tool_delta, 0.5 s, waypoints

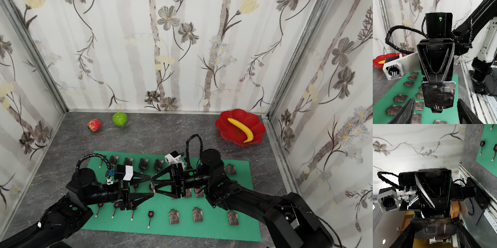R -71 630 307, -98 4 -19, 6 99 -10, 51. L -95 637 303, 98 6 19, 20 -7 -98, 57. Camera 874, 3 74 67, 100 -4 0

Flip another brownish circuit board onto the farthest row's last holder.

R501484501504501491489 L515502502499505506499
